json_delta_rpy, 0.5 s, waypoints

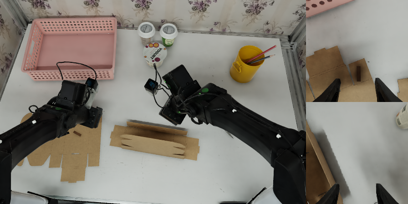R 323 -61 108, 37 25 -89, 83 -52 20, 54. L 330 207 43, 46 -15 -88, -33 -94 -1, 53. Camera -24 -2 842, 44 0 -90, -1 -100 0

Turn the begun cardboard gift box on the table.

{"right": {"position": {"x": -45.1, "y": 53.9, "z": -28.7}, "rotation": {"roll": -16.3, "pitch": 22.9, "yaw": 16.0}, "grip": 0.40}, "left": {"position": {"x": 1.5, "y": -3.2, "z": 4.1}, "rotation": {"roll": -0.8, "pitch": 0.2, "yaw": 0.0}, "grip": 0.38}}
